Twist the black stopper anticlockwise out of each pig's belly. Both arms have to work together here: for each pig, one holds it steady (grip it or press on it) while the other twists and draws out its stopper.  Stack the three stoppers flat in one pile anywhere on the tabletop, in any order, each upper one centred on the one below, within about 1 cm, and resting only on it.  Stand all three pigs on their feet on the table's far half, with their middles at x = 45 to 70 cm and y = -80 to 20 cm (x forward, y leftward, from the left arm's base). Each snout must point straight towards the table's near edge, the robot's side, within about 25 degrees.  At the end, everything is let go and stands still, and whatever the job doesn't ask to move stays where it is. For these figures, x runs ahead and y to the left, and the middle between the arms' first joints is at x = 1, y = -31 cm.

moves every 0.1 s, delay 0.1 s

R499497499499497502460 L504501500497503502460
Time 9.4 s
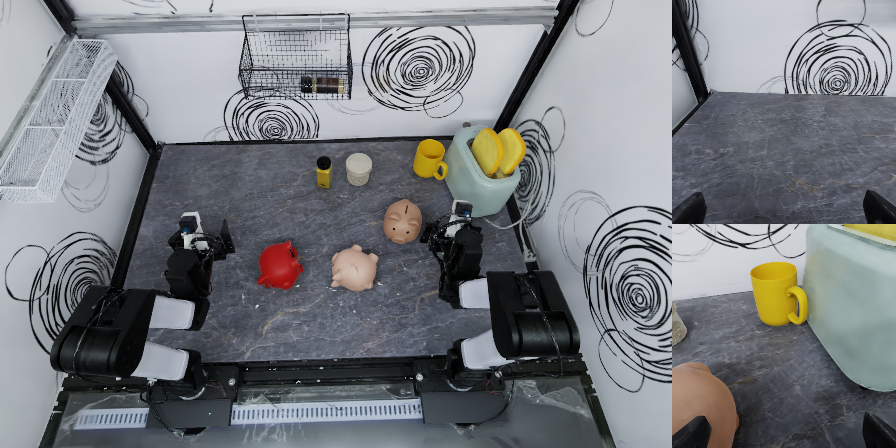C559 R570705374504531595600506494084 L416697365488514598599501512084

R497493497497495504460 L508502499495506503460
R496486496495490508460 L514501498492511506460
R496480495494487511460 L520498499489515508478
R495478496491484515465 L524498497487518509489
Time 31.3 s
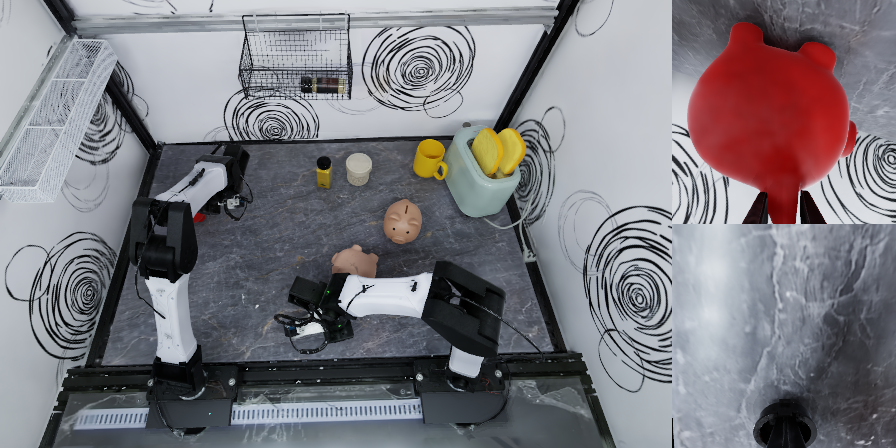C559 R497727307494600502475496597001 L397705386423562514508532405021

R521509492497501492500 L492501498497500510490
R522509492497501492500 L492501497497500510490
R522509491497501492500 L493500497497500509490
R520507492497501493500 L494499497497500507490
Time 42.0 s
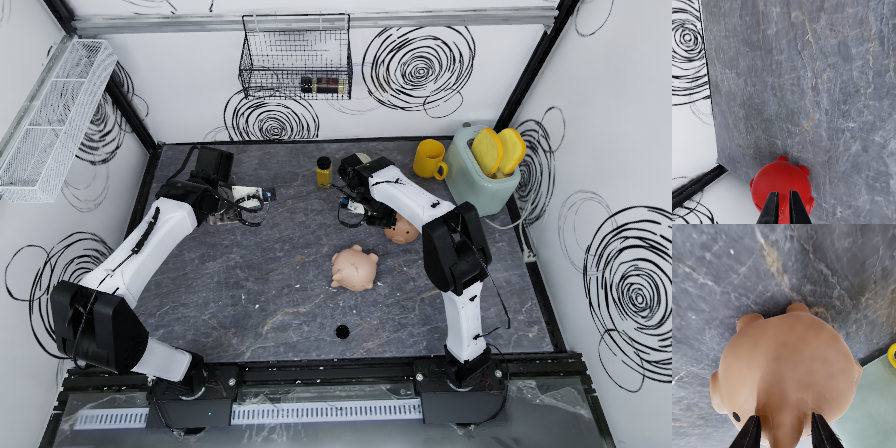C559 R537706375542588523522465591032 L436683373498583556513556418009

R500501498
R500501499
hold
hold
hold
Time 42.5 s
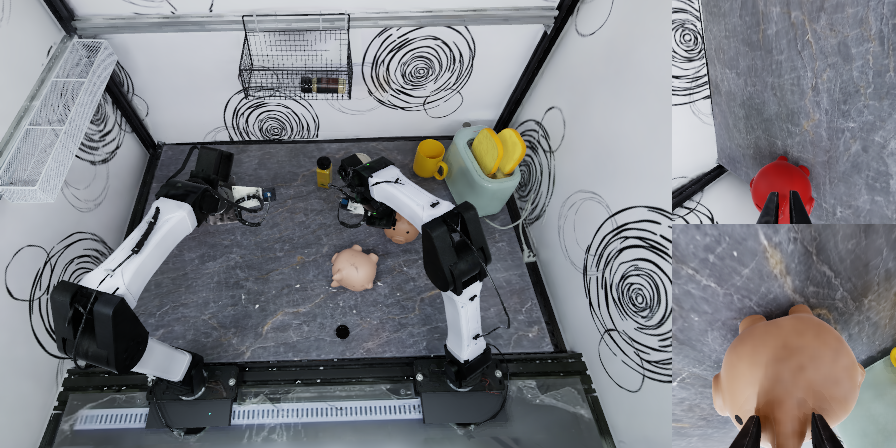C559 R537706375542588523522466591032 L436683373498583556513556418009

hold
hold
hold
hold
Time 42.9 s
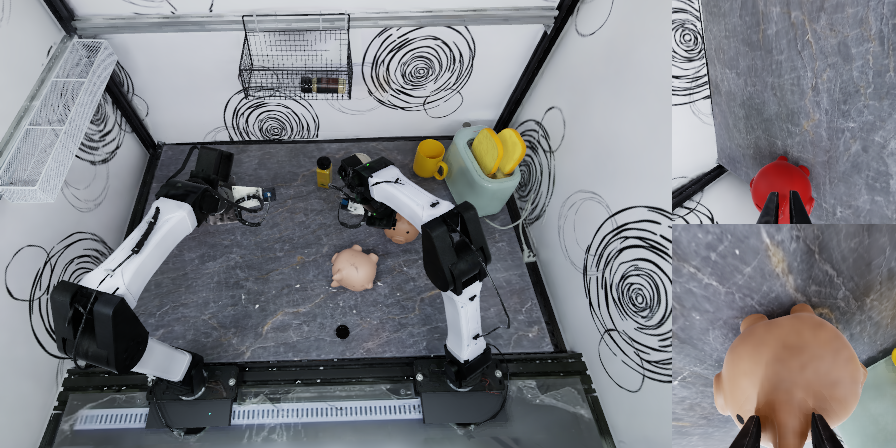C559 R537706375542588522522466592032 L436683373498583556513556418009

hold
R499499501501500500467
R499499501501500500467
R499500500501500501478
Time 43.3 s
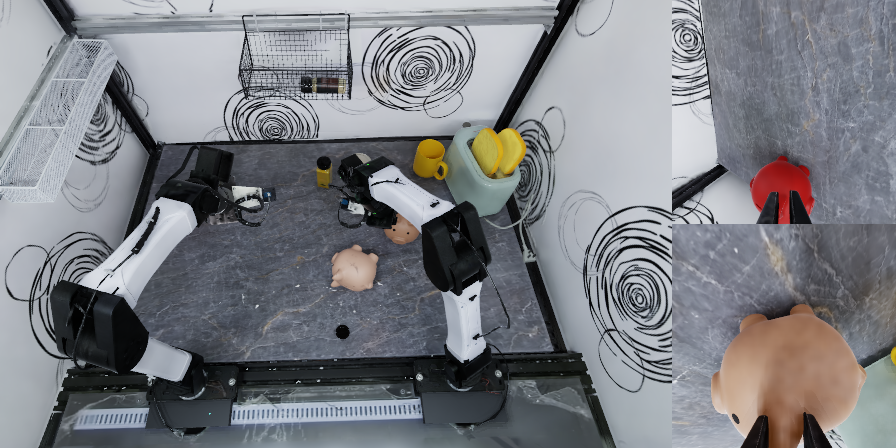C559 R537706375542588522522466592023 L436683373498583556513556418009

R500500500501500500478
R500500500501500500478
R500494500 L505499499501503499500
R500487500 L510498497503506497500
R500476500 L516496494506510494500
R500466501 L524492492508514490500
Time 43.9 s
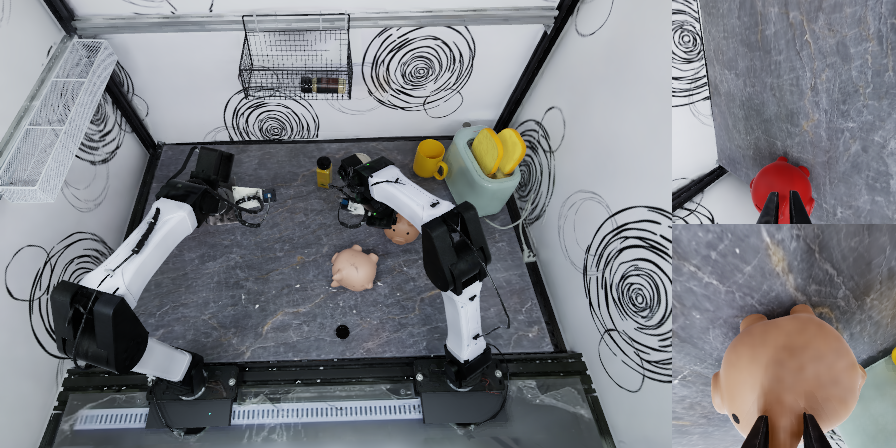C559 R537704375542588522522467592022 L437685371501583556510556418009

R502459501501499508490 L530485492511518487500
R505459498500499516490 L534481494513519486500
R507460493499498521490 L536482494513520486500
R505455493501497525490 L537482493513521485500
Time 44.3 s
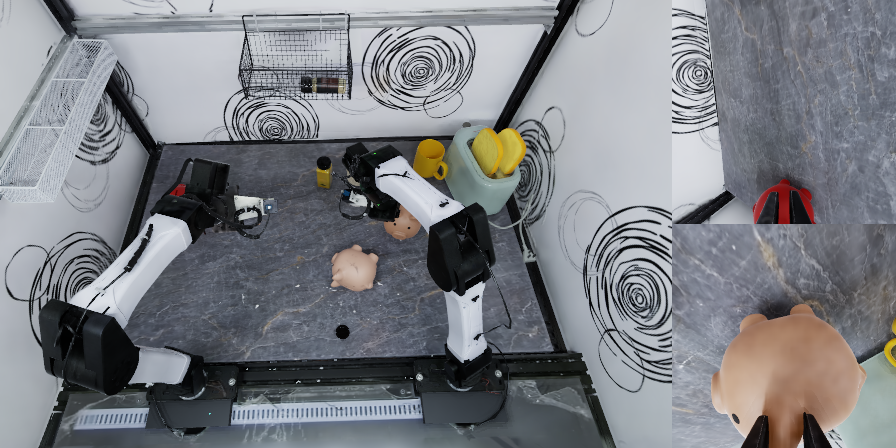C559 R539697375533592519527471592022 L443683368516578561505561421009

R498455492502496527490 L537481493513521485500
R493458490502495528490 L537480492514521485500
R490462488501495529490 L538479491514521485500
R488463488502495529490 L538479490514522485500
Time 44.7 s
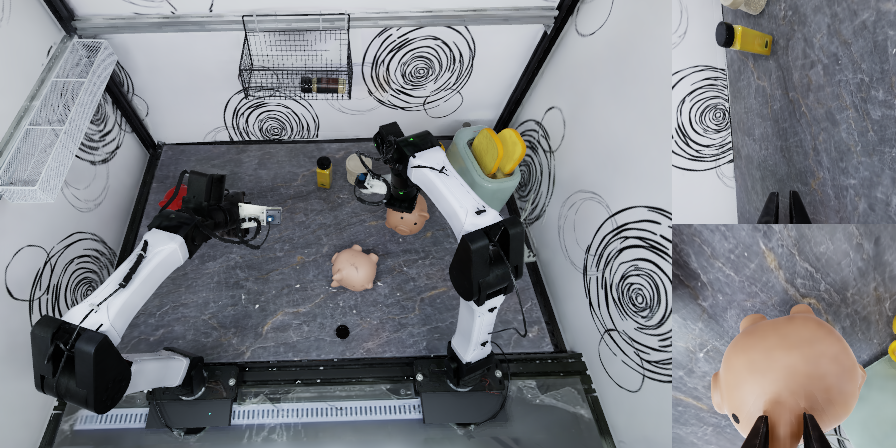C559 R541687373510598519533479592022 L451681365536569563499568426009

R486463486502495530490 L537478490514522485500
R483463485503495530490 L537477490514522485500
R481465483502494530490 L537477489514521485500
R480468482502494530490 L537476487514522484500
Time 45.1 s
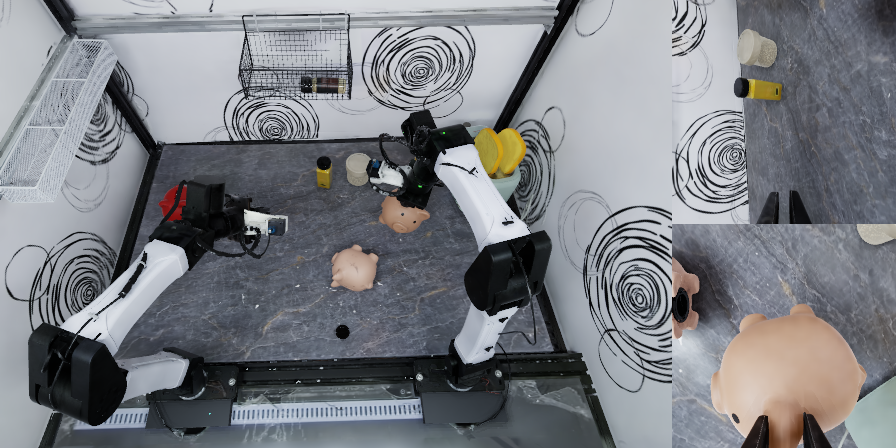C559 R540678370481596518537490593022 L461679362556557560494575434009

R480470480501494531490 L535476487514522484500
R479470480502495531490 L534476487515522484500
R477468480503495532490 L534476487515522484500
R476467481504495532490 L535477486515522485500
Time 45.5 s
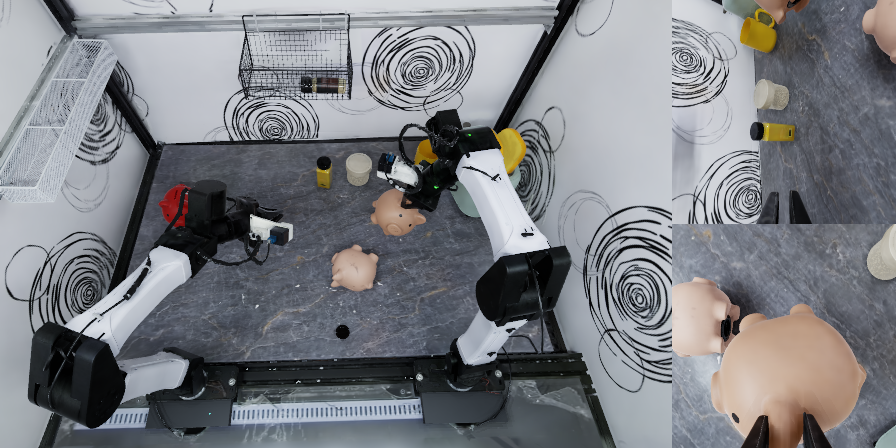C559 R538674365460590515537502593022 L469676360571545555493581442009

R475466482504495532490 L534478487514522485500
R475466484505495533490 L533482488514522485500
R475466485505495533490 L531485488513522485500
R475466484506495534490 L530486488513522486500
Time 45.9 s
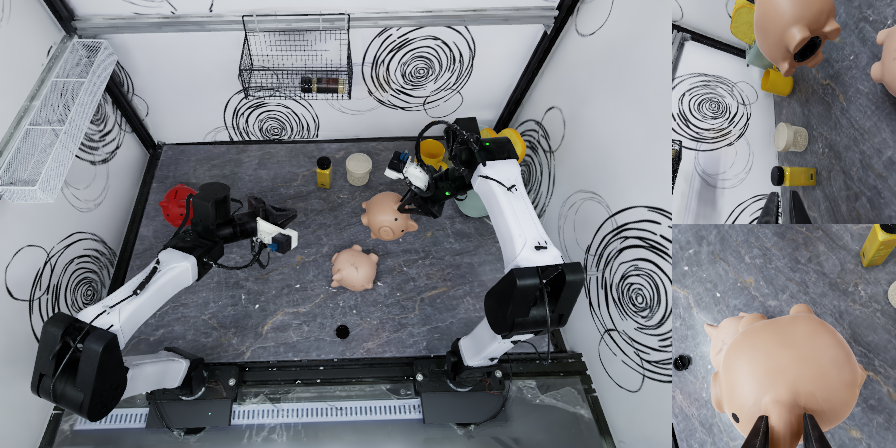C559 R535670359438577512535514593022 L478673357584530544494588452009

R476465485506495534490 L529484489513522485500
R477464485507495534490 L528484489513521485500
R479465489507496530490 L526486489513521485500
R482467491507496527490 L525486489512521485500
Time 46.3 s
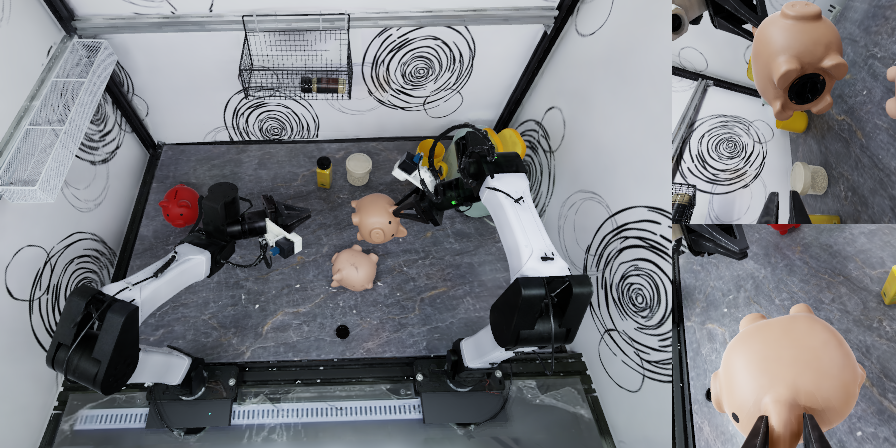C559 R531666355420559510529523593022 L486672357594516530497593463009

R486471494507497520490 L518487490510516489500
R490475496506498515490 L516486491508513491500
R492478497506498511490 L515484492507510492500
R494480497505499509490 L515487495506509494500
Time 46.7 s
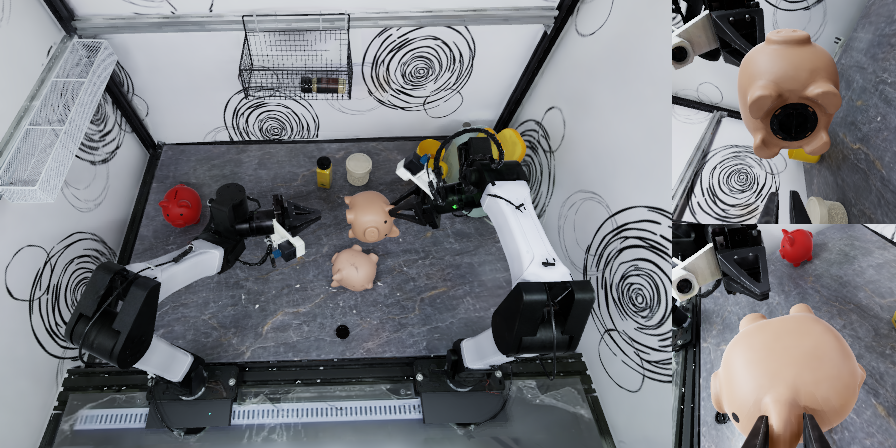C559 R528663354414550510525525594022 L491671355598506519500595469009

R495481497504499508490 L514489498505507495500
R495482496504499507490 L512488499504505496500
R495484496504499506490 L512489499503504496500
R497489498502499505490 L512491499502503497500
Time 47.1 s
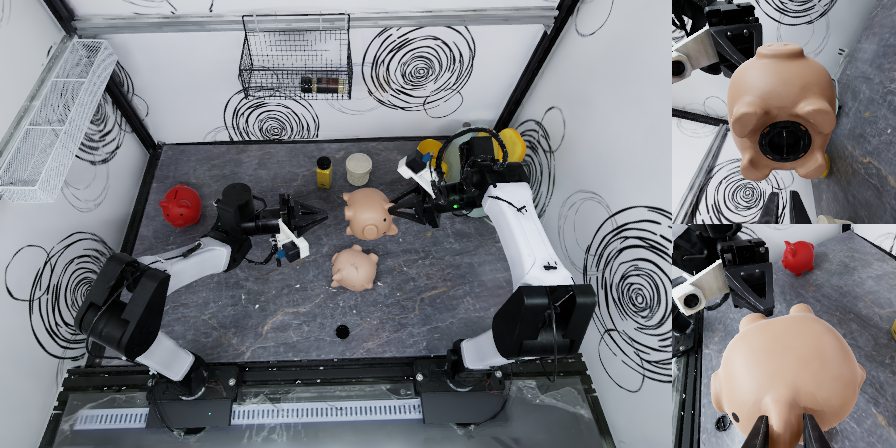C559 R527659353411545512524523594022 L495670355599503515501596472009

R498495499501499503490 L510493500501502498500
L507493501
R500502501 L504493503
R500503501 L503494503
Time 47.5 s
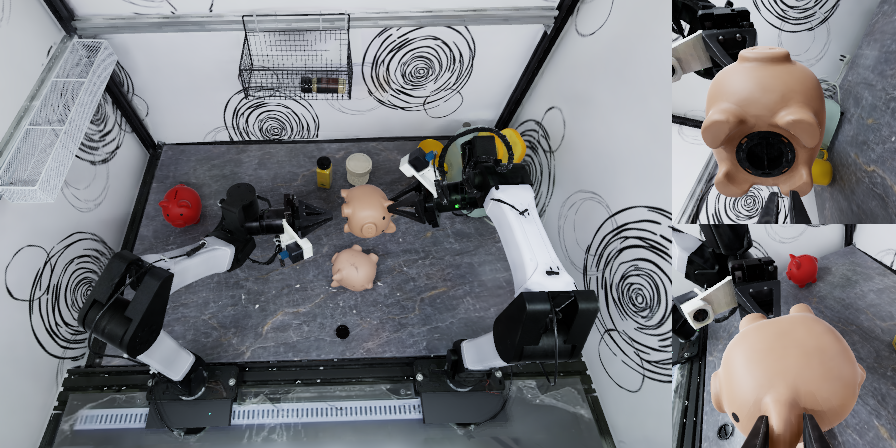C559 R527658353410542512523522595022 L496669354599503513501596473009

R500503501 L503495503
R501503501 L503496503
R501503501 L503496502
R500502501 L502497501
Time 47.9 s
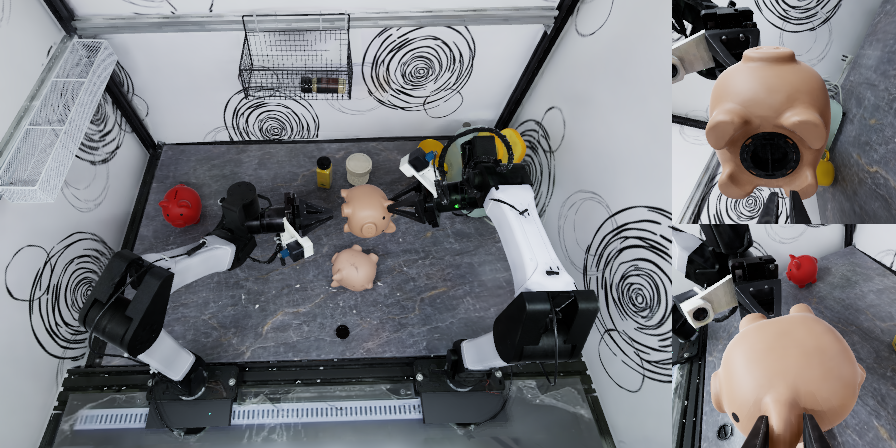C559 R527658353410542512523522595022 L497669355599502513502596472009

R500502501 L501498501
R500502501
R500502501
hold
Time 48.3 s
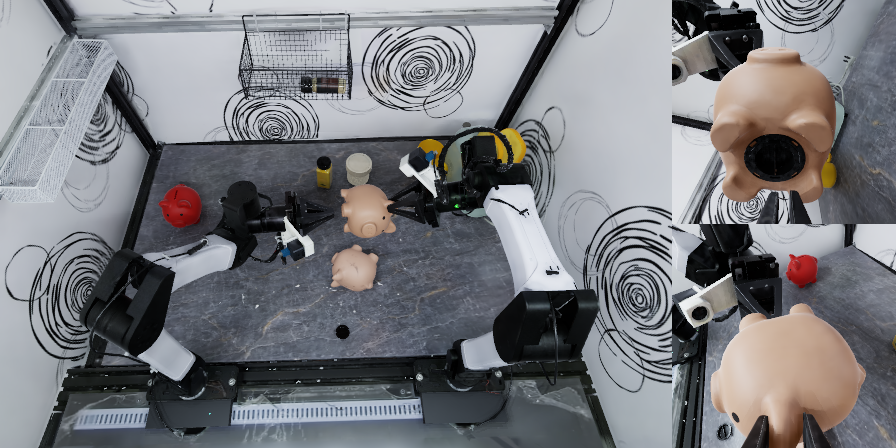C559 R527658353410542511523523595022 L497668355599501513502596473009

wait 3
L503499500
L506497499501501500500
L509496499
L509496499501500500500
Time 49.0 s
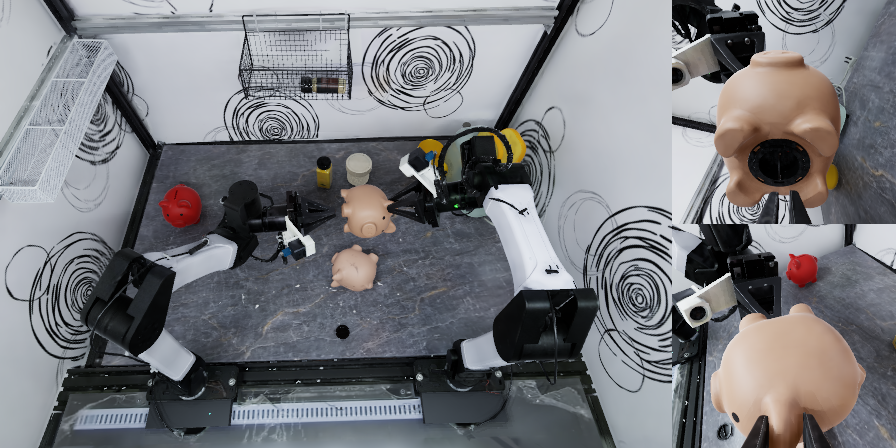C559 R527658353410542511523523595022 L499667355599501512503596474009

L507499500
L506501501
L506502502
L507502502
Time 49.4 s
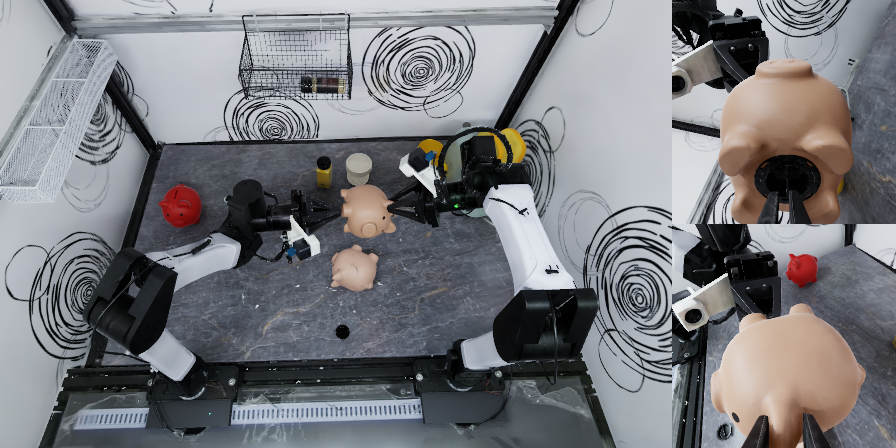C559 R527658353410542511523523595022 L501666355599500512503597475009

L508502501
L506503501
L503503501
L501503501
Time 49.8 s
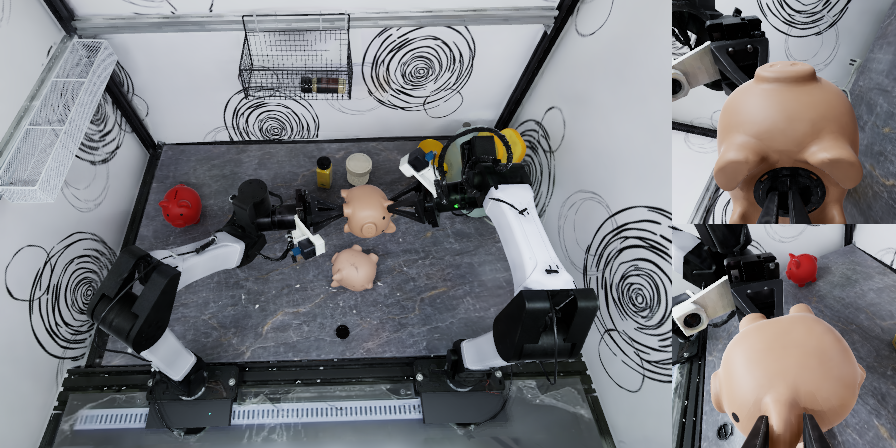C559 R527658353410543511523523595022 L503666355599500512503597475009

L500502501
L500502500
L500502500
hold
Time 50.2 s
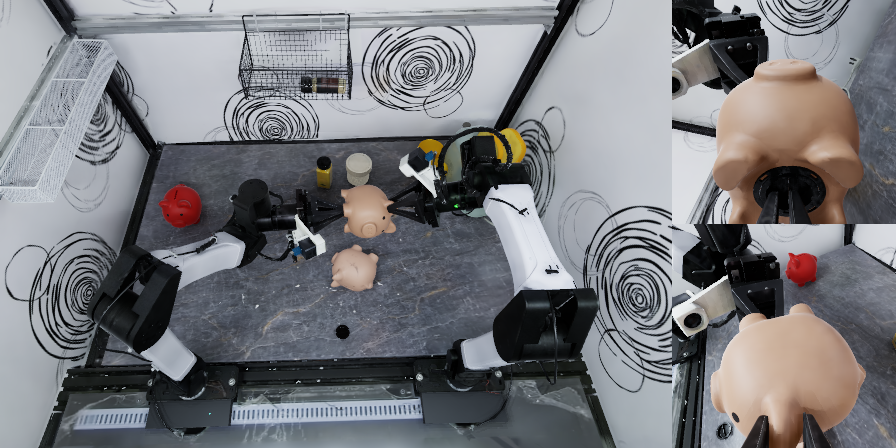C559 R527659353410543511523523595022 L503666355599501513503597474009

hold
hold
hold
hold
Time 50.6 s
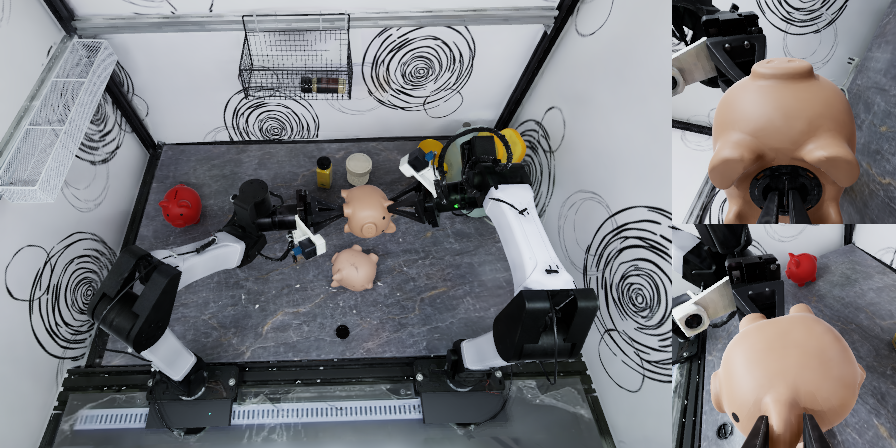C559 R527659353410543511523523595022 L503667355599501513502596474009

hold
L502500500
L504500500
L506500501
L507501502
L507502502
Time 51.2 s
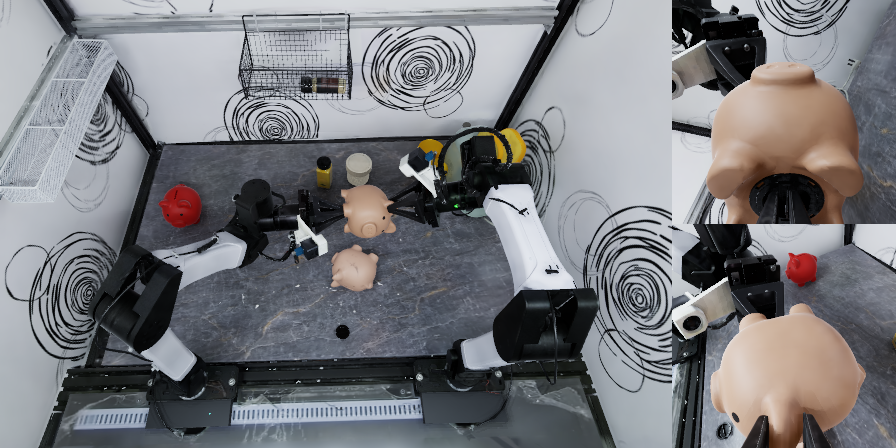C559 R527659353410543511523523595022 L504667355599501513502596474009

L508501501
L505500501
L503500500
L502499499
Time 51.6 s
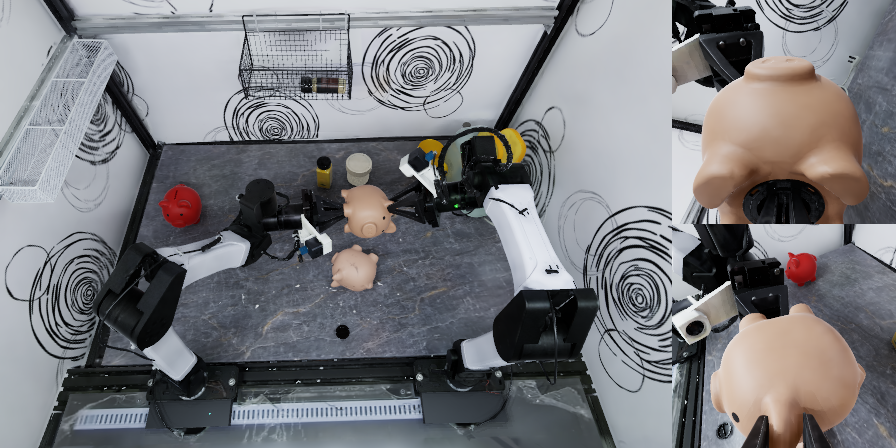C559 R527659353410543512523523595022 L506667356599502514502596474008

L502499499
L502499499
L502499499
L502499499
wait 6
L500499499501501500492
L500499499501501500492
hold
